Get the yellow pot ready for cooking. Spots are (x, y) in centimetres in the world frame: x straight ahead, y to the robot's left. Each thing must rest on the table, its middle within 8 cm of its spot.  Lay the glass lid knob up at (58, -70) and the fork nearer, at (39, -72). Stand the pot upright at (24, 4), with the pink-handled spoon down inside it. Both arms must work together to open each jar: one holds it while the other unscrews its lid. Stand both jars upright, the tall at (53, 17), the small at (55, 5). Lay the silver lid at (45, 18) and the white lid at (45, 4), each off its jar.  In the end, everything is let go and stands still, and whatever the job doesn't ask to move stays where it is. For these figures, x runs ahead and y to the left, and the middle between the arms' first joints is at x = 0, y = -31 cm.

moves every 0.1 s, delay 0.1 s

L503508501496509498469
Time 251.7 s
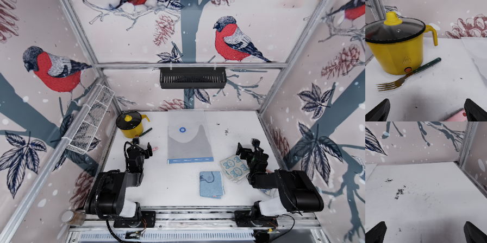C549 R597697372510523597599502489091 L434699371486530595599500514092

L507515502492518497469
L493524507487525496483
L480528512484530497500
L468523520484534499500
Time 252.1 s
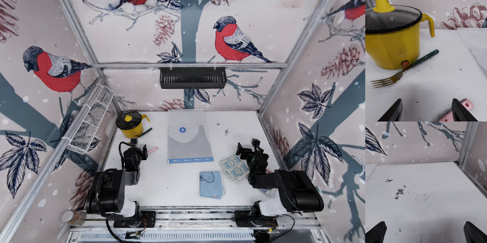C549 R597697372510523597599502489091 L430704371497538592600497504061

L467520521486537500500
L476515518489537501500
L483515513491534502500
L496512506493528502500
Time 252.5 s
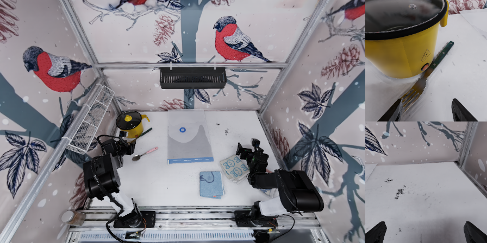C549 R597697372510523597599502489091 L412708381518550585598498480061

L500509502496522502500
L506506497497515500500
L506504496499509499500
L505502497499506498500
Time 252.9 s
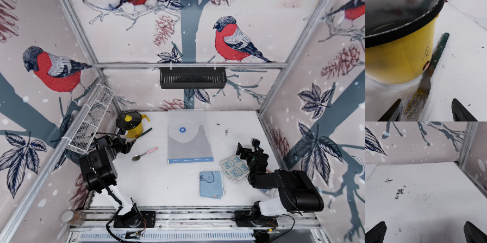C549 R597697372510523597599502489091 L410711383531555578593500463061

L503500499500504498500
L502499499500503498500
L501498501501503498500
L501498501
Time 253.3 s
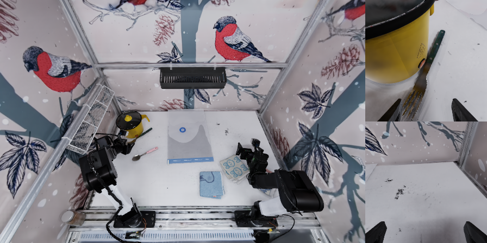C549 R597697372510523597599502489091 L411711382534555576592499460061

L500498501
hold
hold
hold
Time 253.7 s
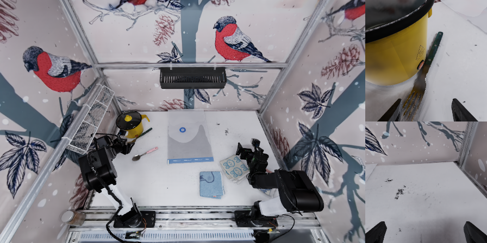C549 R597697372510523597599502489091 L411711382536554576591498458061

hold
hold
L497504505501502500500
L495508510503504499500
L493515515504506499500
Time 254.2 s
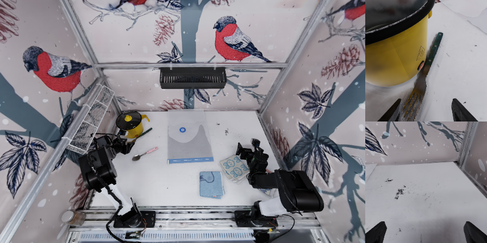C549 R597697372510523597599502489091 L411711382536554576591498458061

L493520516504506500500
L497521514504504502500
L500521511504502502500
L507514503503500503500
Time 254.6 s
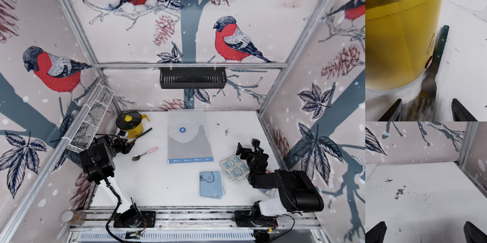C549 R597697372510523597599502489091 L408719387541553575589497454061

L513509497502499503500
L520504489500497504500
L525502484498495504500
L529502480494492503500
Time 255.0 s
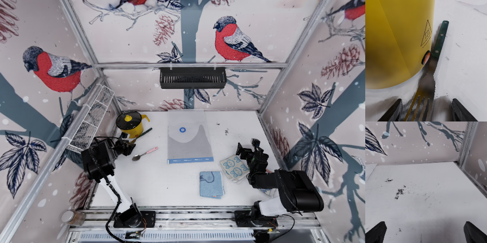C549 R597697372510523597599502489091 L411722386540551576589500454061

L528502480493490504500
L527504481492489503500
L528505480491488502500
L520503486490488501500
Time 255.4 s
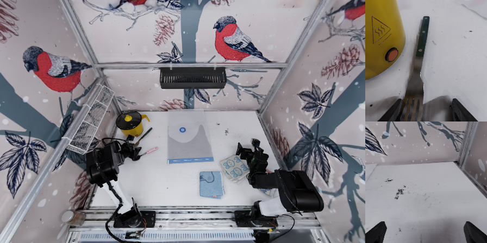C549 R597697372510523597599502489091 L421722380536556575590500457061

L513502490490489501500
L503492508492490502500
L499482522495491503500
L504481534497491503500
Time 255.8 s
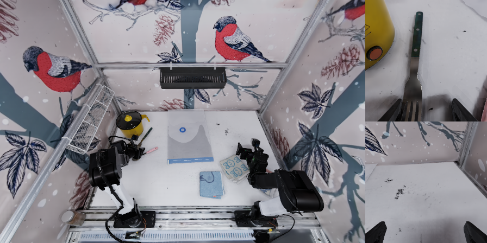C549 R597697372510523597599502489091 L426722379531561573593498463061

L509482538499491502500
L510492527498492501500
L507502517496493499500
L501507507496493499500
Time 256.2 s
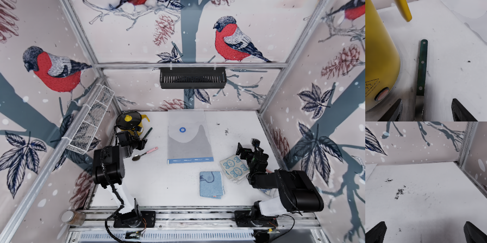C549 R597697372510523597599502489091 L430715391528560575594500465061

L499506503497494500500
L497503501498495501500
L498501502499496501500
L498501502499496501500
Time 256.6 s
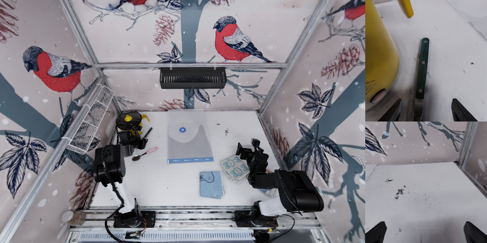C549 R597697372510523597599502489091 L430717392526562574595498468061

L498500502499497501500
L499500502
hold
hold
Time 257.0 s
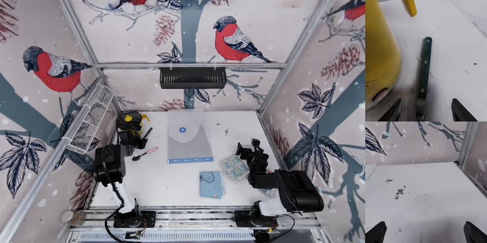C549 R597697372510523597599502489091 L429717392524563574595499470061

hold
hold
hold
L501503503501501500486
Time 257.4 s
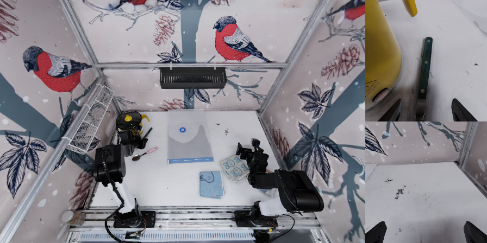C549 R597697372510523597599502489091 L429717392523563574596499471061

L502506506501502500486
L503511510501503500492
L504513513502505500500
L504509513503505501500
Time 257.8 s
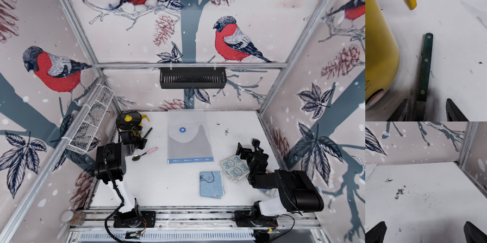C549 R597697372510523597599502489091 L429720393524565572595498470047

L504505511503505501500
L504501507503504500500
L504501503502504500500
L504501500502504500500
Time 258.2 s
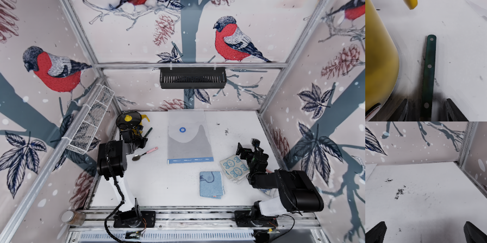C549 R597697372510523597599502489091 L429722397525564573595499469047

L504501500501504500500
L504501500501503500500
L504501500501503500500
L504501499501503500500
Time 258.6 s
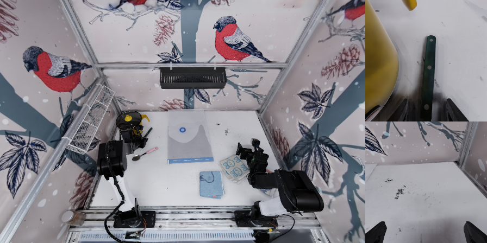C549 R597697372510523597599502489091 L429722397525564573595499468047

L503501499
L503501499
hold
hold
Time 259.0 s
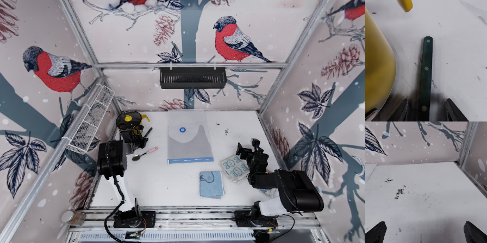C549 R597697372510523597599502489091 L430722397527563573594499466047

L500501499500500499460
L500501499500500499460
L500501498500499500474
L499501498500499500489
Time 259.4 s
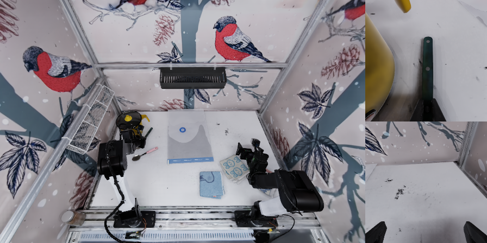C549 R597697372510523597599502489091 L431722397527563573594499465012

L499501498500499500489
L499501498499499500489
hold
L499501498
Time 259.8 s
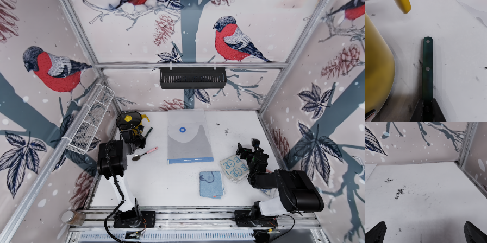C549 R597697372510523597599502489091 L431722397527562573594500465012

L499501498
L499501498
L499501498
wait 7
R490509496494494500460 L501496494497500499490
R480518492487487501460 L502492489495500498490
R465511488483477500469 L507475482496503498490
R453501486482468499490 L512459479498505497490
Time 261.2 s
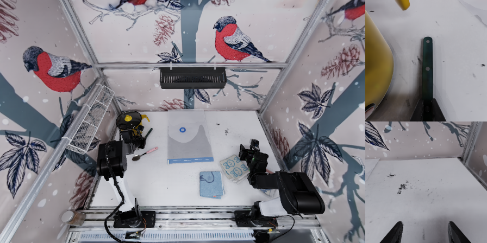C549 R596699371507526596600502492052 L431722396527564572594498466012

R441488486483460498495 L531450475501516497490
R434485484481454497500 L548446475504526497490
R428492479480450495500 L567455470505537497490
R425496474479447494500 L580465465504544497490
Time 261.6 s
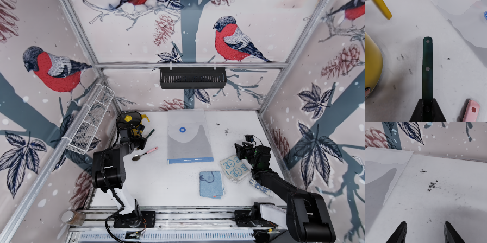C549 R580690370473538589596500529043 L438710386536567565589494456012

R425502470481445494500 L584468464504547497490
R427504468483444494500 L584465466506549496490
R429507467486444495500 L582461469509548496490
R431506465489443496500 L580461469511547495490
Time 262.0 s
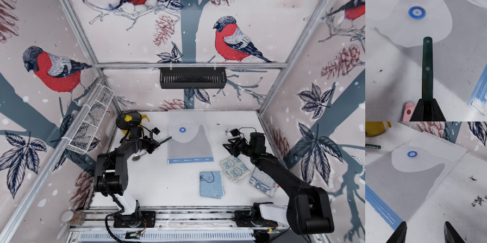C549 R559687367438552559569501572043 L463706374561569540562490422012

R433502472495445496500 L573469467510543495490
R434498479501446496500 L565477467509539494490
R438503483503456498500 L552484473508532494490
R442509484504465500500 L543490478506526494490
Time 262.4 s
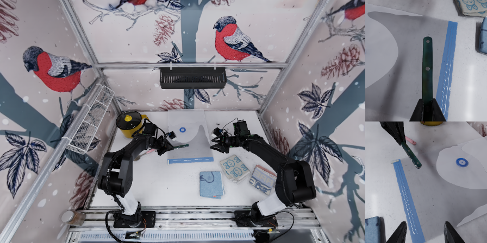C549 R537687365421558519524500597043 L485699363573567515525494403012

R452518481500479501500 L532492487505519494490
R458522484497488501500 L525491494505514493490
R465519489496494502500 L517488501505509493490
R470518493496497501500 L513487505505506493490
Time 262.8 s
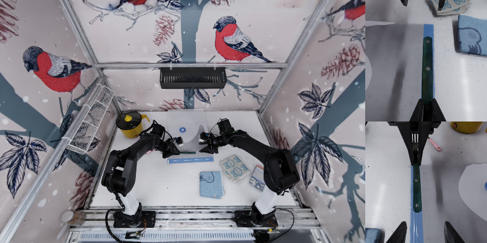C549 R521692361419559502500497600043 L493701356574567502508494400012

R478518494495499500500 L511487507505505493490
R484516495495500500500 L510487508505504493490
R491512495495501499500 L510487508504504493490
R495510496496501499500 L510487508504504493490
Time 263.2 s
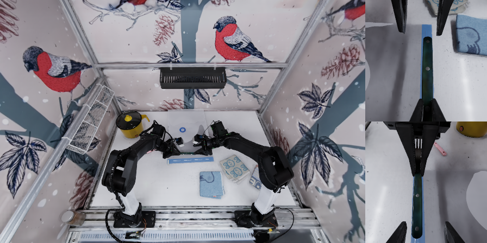C549 R515695360418558499498498600043 L493700356574567502507495400012

R498509496496501499500 L509489506504504494490
R499509495496500499500 L506493503502503496490
R499509495496500499500 L504496501501501498490
R499508495496500499500 L502498502
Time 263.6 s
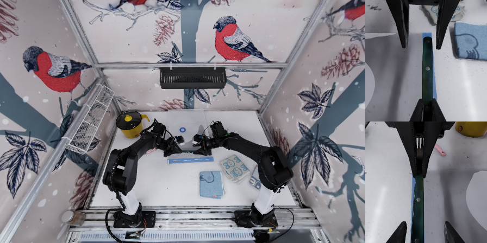C549 R514695360418558500499498600043 L496698357578563501503498400012

R499508495496500499500
R499505496
R499502497
R500500499
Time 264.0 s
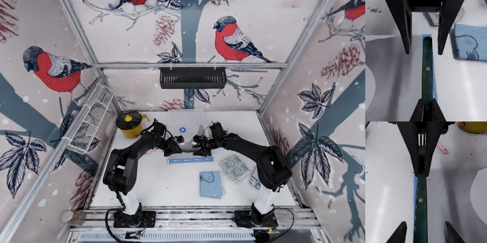C549 R514697359419558499499501600043 L496697358578562501503498400012

hold
hold
R500500499500499500460
R500500499500499500460
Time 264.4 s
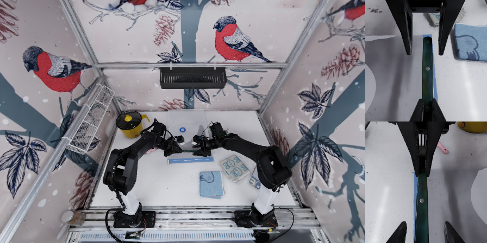C549 R514697359419558499499501600032 L496697358578562501503498400012

R500500499500499500479
R500500501500500500486
R500500501500500500487
R500500501500500500487
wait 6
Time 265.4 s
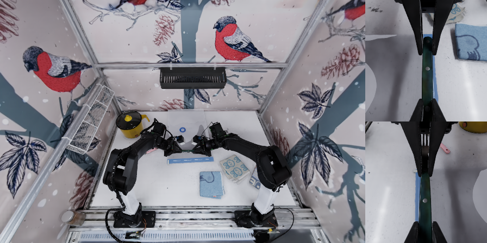C549 R513697358419558497498502600015 L496697358578563501503498400012

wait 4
L500500500500500500537
L500500500500500500537
L500500500501500500527
R500496501
R500496500
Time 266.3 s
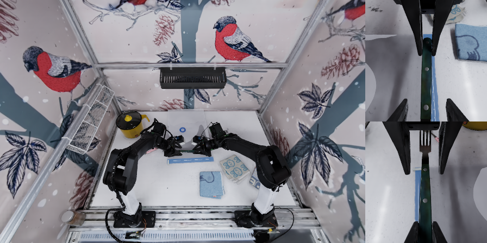C549 R514698359419559498499502600015 L496697358578563501504498400048

R499496500
R499496500 L499501498500501500500
R499496500 L499501496498501500500
R500496500 L495495495
R499496500 L491489494497500501500
R499496499 L482475504502497501500
R499497497500499501490 L476461514508495502500
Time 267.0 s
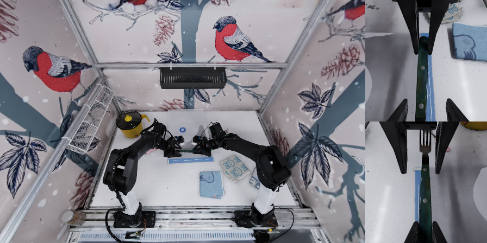C549 R514698359419559498499502600015 L495697356577563499503495400048

R508496495498499500490 L468464518507480504500
R517496492496499500490 L465476516502467507500
R537491495498499501490 L464494510494452509500
R554485500502499502490 L462507512489442510500
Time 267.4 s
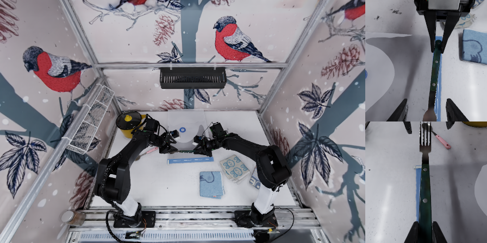C549 R517699359420560497500505600015 L488686359574565517521501402048

R570482506507507501490 L460511516488435510500
R577483507509514500490 L460510519489431510500
R573488502506527499490 L460508519490429510500
R566492501503537499490 L457507518491428510500
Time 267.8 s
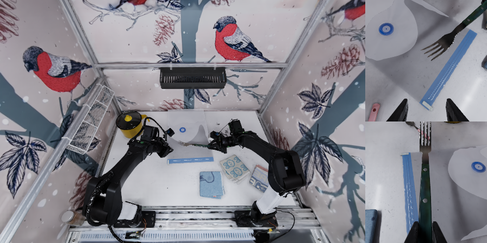C549 R540693365420559513515497599014 L479689360549576542570494429048

R557497504500546500490 L455507516492428510500
R553497511500553500490 L454505513492428510500
R556500516500557501490 L456505514493429508500
R560502517500560502490 L457509512492429507500
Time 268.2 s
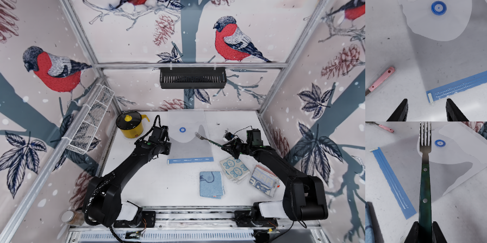C549 R558691363434560546555496584014 L472690363512585552599495484048

R566506515502562502490 L457515508492429505500
R571509512503563502490 L458517505492429503500
R576513507504563502490 L459519502493429501500
R581516504506562502490 L460520500493429500500
